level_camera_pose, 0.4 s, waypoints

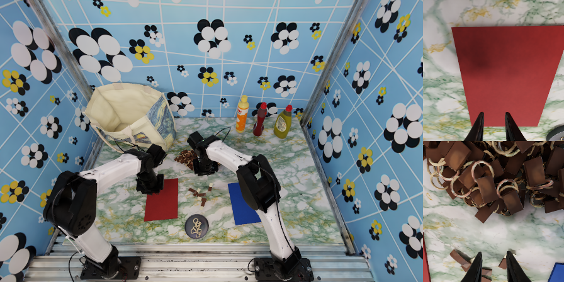R -41 830 489, -11 99 12, 98 8 19, 26. L -247 822 395, 0 100 -1, 100 0 9, 24. Camera 886, -1 77 63, 100 1 0
R490708372489599512598508519026 L438705349500600499600500509024

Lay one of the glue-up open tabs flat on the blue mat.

R496712360500600499598500479025
